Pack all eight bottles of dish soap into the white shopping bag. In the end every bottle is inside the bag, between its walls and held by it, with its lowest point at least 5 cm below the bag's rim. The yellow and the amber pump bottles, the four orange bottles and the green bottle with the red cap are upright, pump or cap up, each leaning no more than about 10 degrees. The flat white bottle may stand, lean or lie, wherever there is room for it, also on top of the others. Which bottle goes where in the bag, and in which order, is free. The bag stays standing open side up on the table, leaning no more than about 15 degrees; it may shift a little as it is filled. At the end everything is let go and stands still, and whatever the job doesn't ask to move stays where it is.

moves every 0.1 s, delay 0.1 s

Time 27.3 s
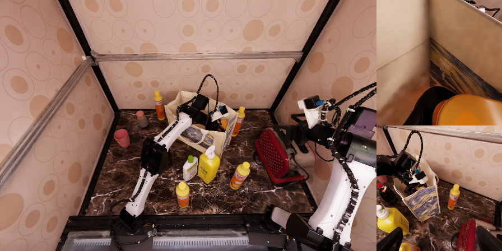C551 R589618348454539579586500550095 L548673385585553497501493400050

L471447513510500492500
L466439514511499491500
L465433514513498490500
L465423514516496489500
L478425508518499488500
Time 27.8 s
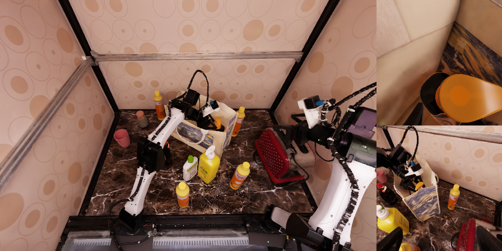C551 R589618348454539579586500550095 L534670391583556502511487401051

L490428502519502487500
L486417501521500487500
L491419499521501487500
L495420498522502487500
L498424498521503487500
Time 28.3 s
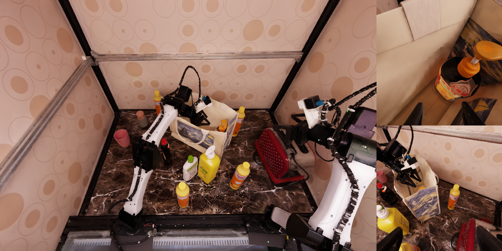C551 R589618348454539579586500550095 L527665394582557507517488402051

L486418502521499487500
L487422502521499487500
L490426501520500488500
L480419505521496488500
L486425503520498488500
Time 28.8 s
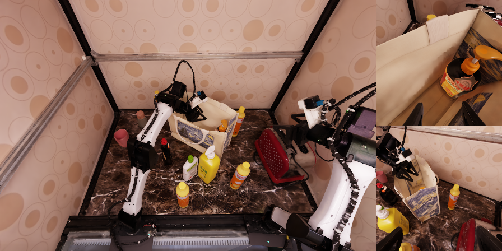C551 R589618348454539579586500550095 L522660396582556513522490403051

L491428500520499488500
L479419504522496488500
L486423501521498489500
L490427500522499489500
L485427504522497489500
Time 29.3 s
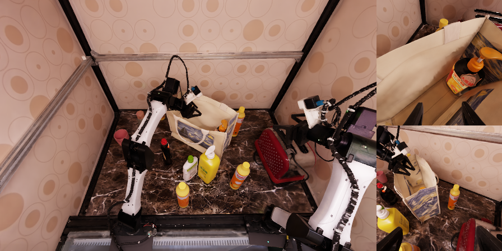C551 R589618348454539579586500550095 L515655399581555521531491405051

L478425507522494489500
L482425506522496489500
L489429503522498490500
L490429503523498490500
L482428508523495491500
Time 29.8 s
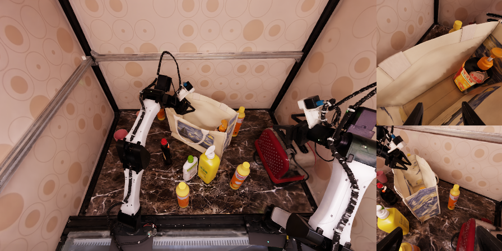C551 R589618348454539579586500550095 L507652403578555530541492409051

L486428506523497491500
L477427510523494491500
L486428506524497491500
L485428507524496491500
L492429502524499492500
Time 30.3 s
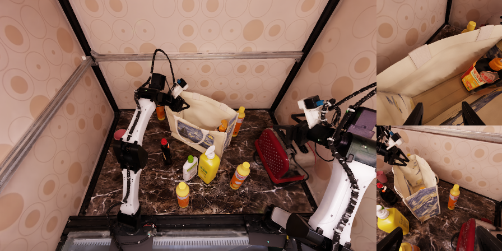C551 R589618348454539579586500550095 L499650408574555538550492414051

L484430507524495492500
L475432513523492493500
L472433515523490493500
L468434519524488493500
L467437521523487494500
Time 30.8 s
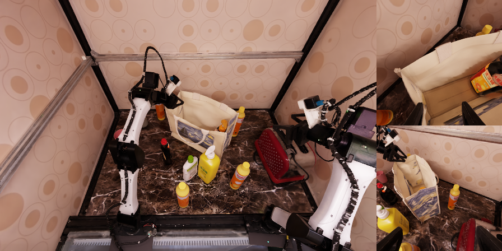C551 R589618348454539579586500550095 L489649414568554550563493422051

L470439521523488494500
L471439523524488495500
L472443524523487495500
L476443521523488496500
L474446523523487496500
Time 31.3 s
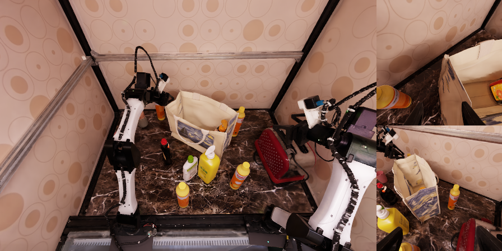C551 R589618348454539579586500550095 L475652423554555563578494438051

L473448525523486496500
L477445523524488496500
L476446525524486497500
L476450527524485498500
L483449523524488498500
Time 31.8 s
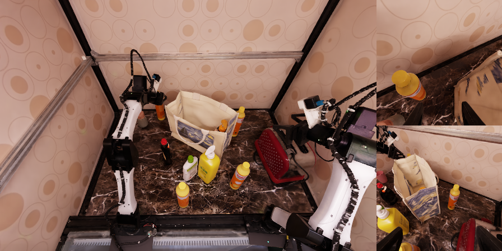C551 R589618348454539579586500550095 L464658431539556573590495457051

L484456525524486498500
L485461527524483498500
L490455522523488498500
L493453522524488498500
L497452522524489499500
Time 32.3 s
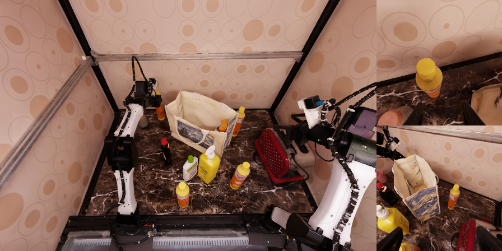C551 R589618348454539579586500550095 L456666437521556580597497477051

L500460520523489499500
L504456517522493499500
L506456517522495498500
L505454517522496498500
L506457517521496498500
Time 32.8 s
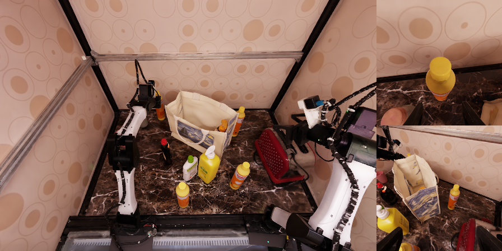C551 R589618348454539579586500550095 L454671439508555583600501490051

L508458516520497498500
L509458515519498498500
L509458514519499498500
L509458514519499498500
L509459515519499498500
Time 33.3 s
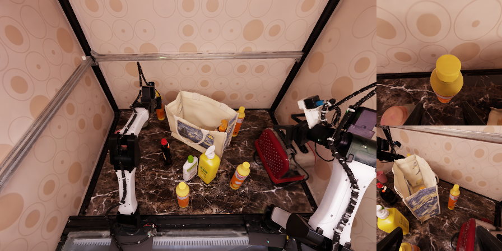C551 R589618348454539579586500550095 L452674440499554584600502499051

L510457514519501498500
L511454513519502498500
L511452513519503497500
L512450513519504497500
L513450513519504497500
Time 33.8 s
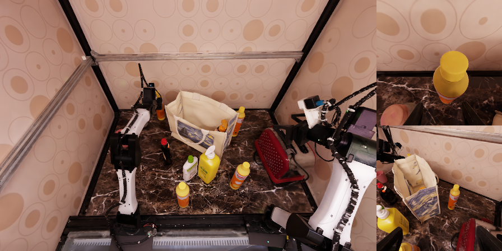C551 R589618348454539579586500550095 L452676441496554584600503503051

L513450512519505497500
L512452512518504498500
L509456510516504498500
L506461508514503498500
L503465506512502499500
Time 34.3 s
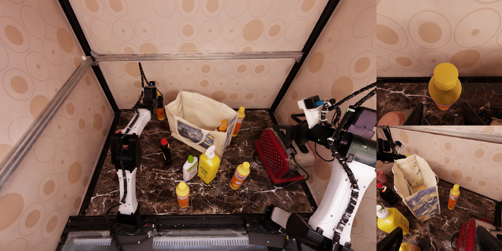C551 R589618348454539579586500550095 L454672443499547588600501501051

L502469503509501499500
L500475501507501500500
L500483500504501500500
L500492501
hold
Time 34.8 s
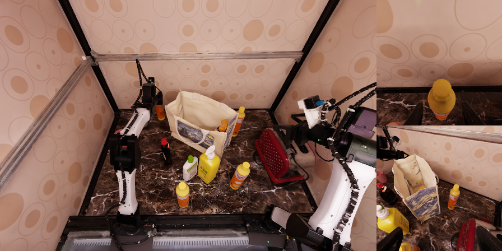C551 R589618348454539579586500550095 L455664444500540592600500500051

L499503501
L499504501
L499505500
L499506500
L499507500
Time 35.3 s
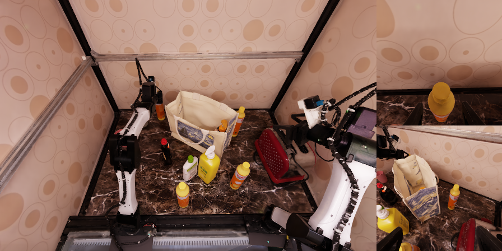C551 R589618348454539579586500550095 L455662444501539592600500499051

L499507500
L499507500
L499507500
L499506501
L499506501
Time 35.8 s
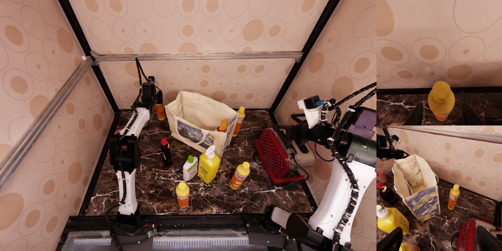C551 R589618348454539579586500550095 L455662444501540592600500499051

L500505501
L500504501
L499509506500499500516
L498514512500499500516
L498516517500499500508
L498515518
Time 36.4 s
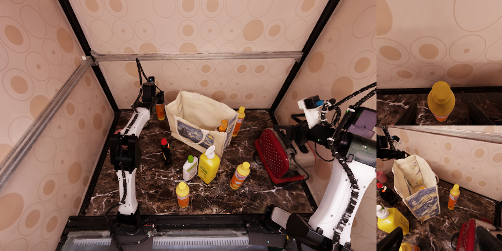C551 R589618348454539579586500550095 L455665446501540592600500499066

L498510515
L497506512
L497503511
L496504508
L496507508
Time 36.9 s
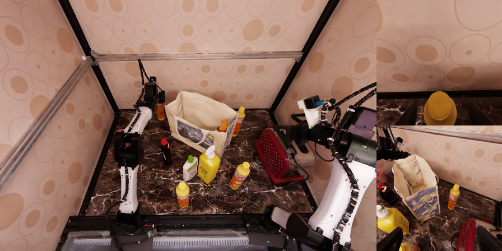C551 R589618348454539579586500550095 L456666450501539592600500499066

L496509508
L496509510
L496509507
L496509503
L496508501
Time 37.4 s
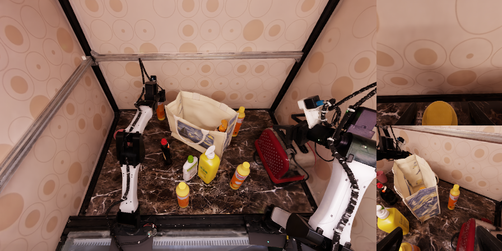C551 R589618348454539579586500550095 L456667453500539592600500499066

L496507501
L496507501
L496507501
L496507501
L497506501
L499506501
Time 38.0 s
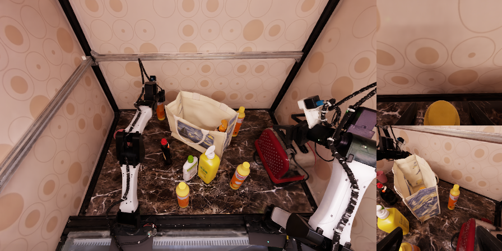C551 R589618348454539579586500550095 L455668453500539592600500500066

L500504500
hold
hold
hold
L501500500500501500460
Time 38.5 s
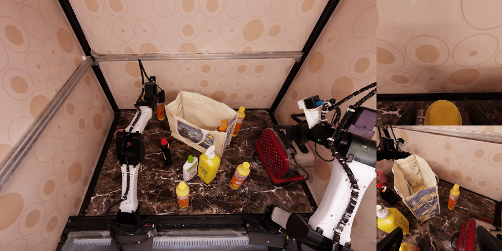C551 R589618348454539579586500550095 L455669453500540592600500500066

L501500500500501500460
L500500500500500500460
L500500500500500500470
L500500500500500500471
L500500500500500500471
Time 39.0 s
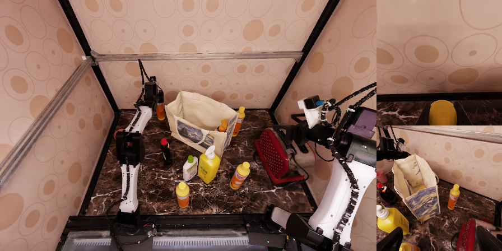C551 R589618348454539579586500550095 L455669453501540592600500499030

L500500500500500500471
L499490502504499500490
L499479505507499499490
L499479505507499499490
L499480505507499499490
L499479504507499499490
L499480505507499499490
L499480505507499499490
L499479504507499499490
L500480504507499499490
L500480504507499499490
L500481504506499499490
L500481504506500499490
L500481503506500499490
L500482501505500499490
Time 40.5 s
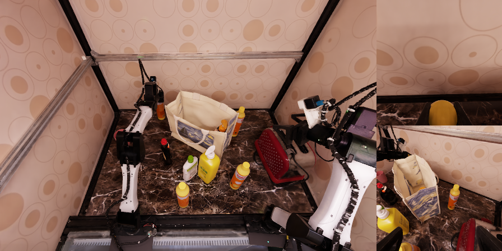C551 R589618348454539579586500550095 L455669454501539592600500499030

L500482501505500499490
L500483501505500499490
L500483501505500499490
L500484501505500500490
L500486500504500500490
L500488499
L500490499
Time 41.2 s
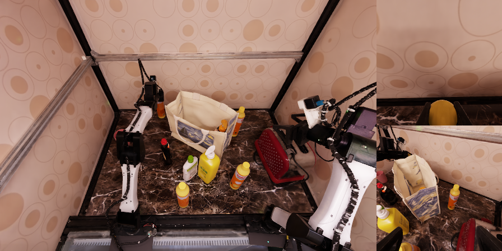C551 R589618348454539579586500550095 L455667455501536593600500499030

L500492498
L500492498
L499492498
L500486495500500500490
L500480491498501501490
L502464484
L504451478499501501490
L505440469500501501490
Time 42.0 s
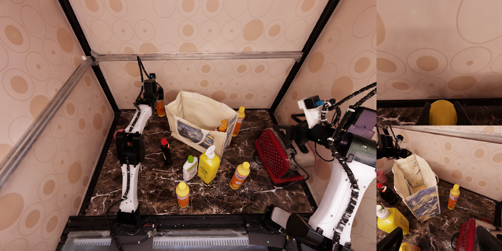C551 R589618348454539579586500550095 L455661454501535593600500499030

L504431463502501501490
L504428458503500502490
L506429456503501502490
L507435455503501503490
L508442455502501503490
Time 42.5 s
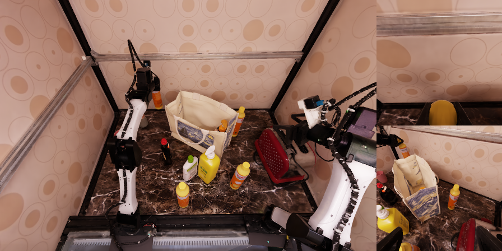C551 R589618348454539579586500550095 L455631441501527596600500499030

L508450454501500504490
L507453454501500504490
L508455454502499503490
L508454453503499503490
L510454452504498502490
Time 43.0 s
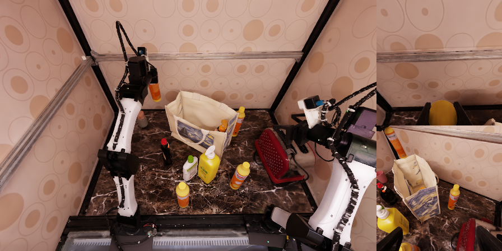C551 R589618348454539579586500550095 L457608425501518598600501499030

L512454451505498500490
L517460450505497497490
L522466450504497495490
L528482457501496492490
L532495466498496490490
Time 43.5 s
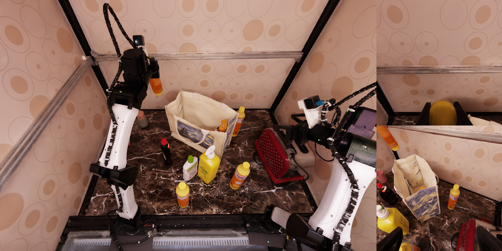C551 R589618348454539579586500550095 L465586404500505600600496500030

L530507476496496490490
L531523489492495491490
L532534496490494493490
L532539500490494494490
L529546508489494497490
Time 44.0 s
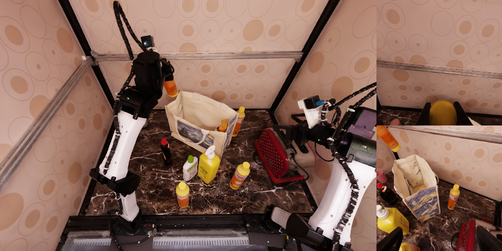C551 R589618348454539579586500550095 L479584394499505600599483501030

L523549515489495499490
L517545516490495501490
L514541517492495501490
L514535515493496501490
L516534515493497502490
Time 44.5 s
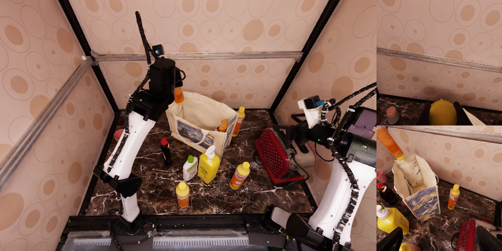C551 R589618348454539579586500550095 L484593395496512599598482506030

L516533514493498502490
L516535515493498503490
L517538517492499504490
L518540518492499505490
L518541517492499505490
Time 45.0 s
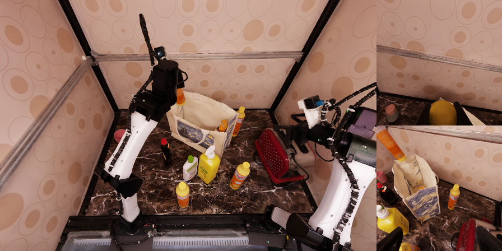C551 R589618348454539579586500550095 L485594395495513599598482507030

L518540517492499504490
L517536515492499504490
L514531514493499503490
L513530514493499503490
L512529513494499503490
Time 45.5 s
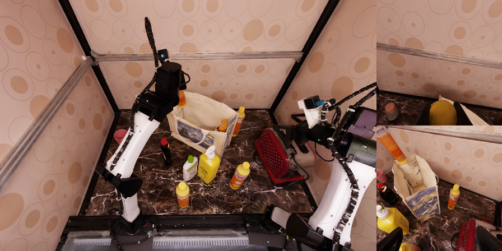C551 R589618348454539579586500550095 L486597396495514599598483507030

L512528512494499503490
L510525510494499503490
L508521508495500503490
L504515504496500503490
L499508500498500502490
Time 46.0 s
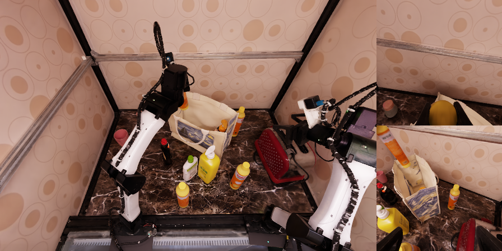C551 R589618348454539579586500550095 L490604400495519598599485508030

L498501498
L497498498
L497493497
L497493497
L497493497
L498499501501498500490
L498505505500496500490
L501518513499493501490
